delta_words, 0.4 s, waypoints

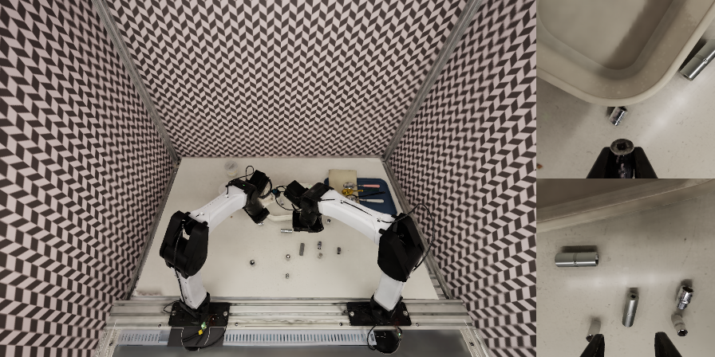R 124 781 374, -3 100 4, 100 3 -7, 35. L -45 795 441, 19 97 14, 62 0 -79, 15. Camera 882, -1 78 63, 100 2 0

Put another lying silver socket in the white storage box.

R left 5 down 57 near 42 tipnear 3 cw 9 tipright 2 open 1 L right 74 up 28 away 76 tipnear 5 ccw 31 close 15
